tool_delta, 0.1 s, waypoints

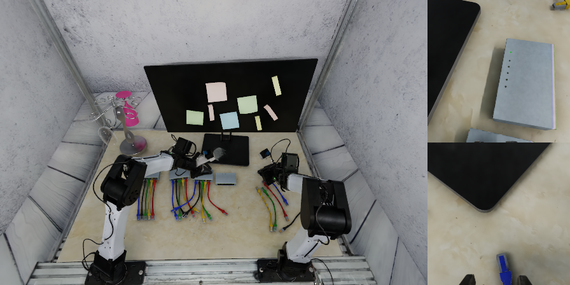R 229 810 549, -35 67 66, 85 -6 52, 29. L -27 818 557, 78 62 12, 16 -1 -99, 14. Camera 877, 0 74 67, 100 1 0

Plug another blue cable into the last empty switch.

R485492498519500493501 L498503502500499499499
